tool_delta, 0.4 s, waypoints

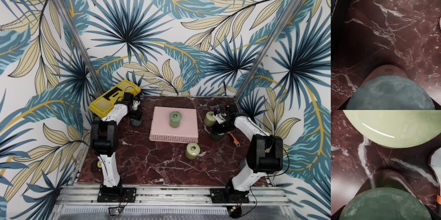R 370 812 464, -9 96 25, 95 1 31, 79. L -200 809 574, 11 92 37, 96 0 -28, 79. Camera 880, 1 79 62, 100 -2 0

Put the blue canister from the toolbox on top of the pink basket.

R503494453499499499459 L510505450500501501459
